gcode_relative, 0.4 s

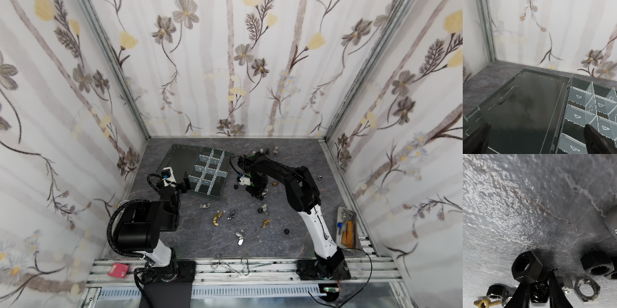R 333 -79 19, -16 -19 -97, 78 -63 -1, 16. L 377 323 132, 98 10 -16, 12 -98 12, 93. Camera -125 80 907, 63 -2 -77, -1 -100 2

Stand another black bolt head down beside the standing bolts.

T1 G91 G1 X10.5 Y-0.5 Z50.8 A7.9 B-6.6 C-3.2 S0.0
